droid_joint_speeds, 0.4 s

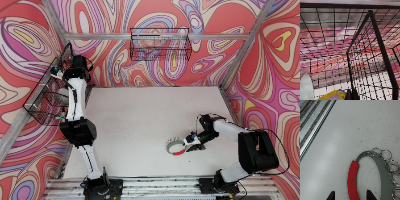R joints 9 90 47 -60 -49 -106, 179 -151 81, -24 73 -64, 95 31 -1, 35. L joints 10 116 133 -70 -43 -57, 445 506 326, 29 76 -58, 96 -22 20, 2. Camera -118 59 880, 63 0 -77, -1 -100 0

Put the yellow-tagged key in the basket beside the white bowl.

[0.00, 0.00, 0.00, 0.00, 0.00, 0.00, 0.63, 0.00, 0.00, 0.00, 0.00, 0.00, 0.00, 1.00]
